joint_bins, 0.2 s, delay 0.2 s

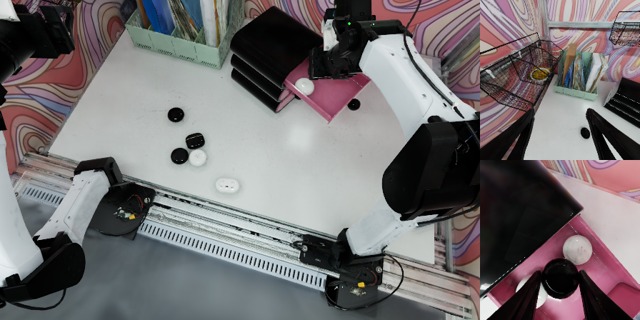R joints 22 102 90 -47 2 1, 421 -141 172, 49 15 -86, 33 -94 2, 51. L joints 26 35 68 -50 11 3, 198 362 387, 93 23 -27, 24 -97 0, 72. Camera -96 -66 696, 38 10 -92, 28 -96 0

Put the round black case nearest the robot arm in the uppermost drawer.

128 129 126 130 128 129 71 128 128 128 128 128 128 192
